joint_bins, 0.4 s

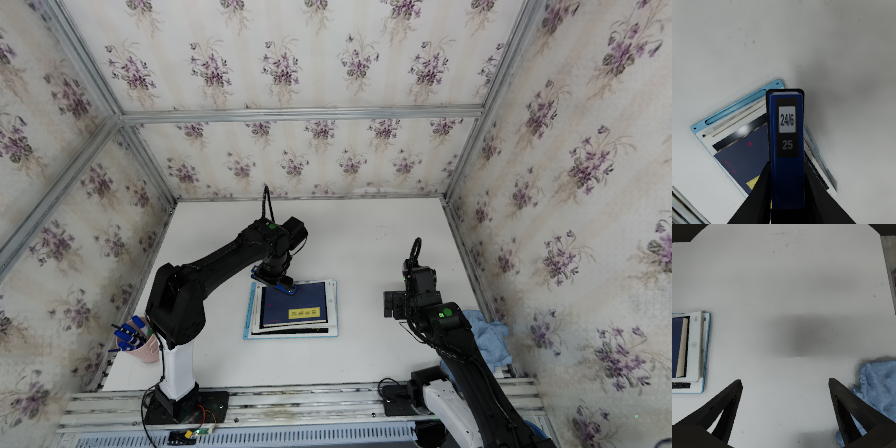R joints 11 48 39 -48 7 10, 223 -278 130, 56 0 -83, 0 -100 0, 89. L joints -38 115 99 -75 -13 -101, 320 102 104, 12 20 -97, 89 -45 2, 25. Camera -125 -70 894, 63 -3 -77, -3 -100 1

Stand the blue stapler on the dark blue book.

128 128 128 128 128 128 251 100 134 130 129 128 116 54
